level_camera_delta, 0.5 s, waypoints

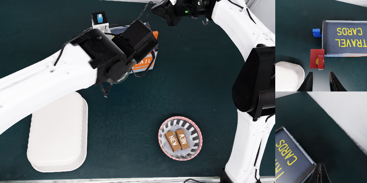R 104 535 552, -71 58 40, 49 0 87, 0. L -44 523 347, -18 76 62, 96 0 28, 27. Camera 714, 8 90 44, 100 -9 0

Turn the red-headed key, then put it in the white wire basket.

R500500500 L494517515499501501501
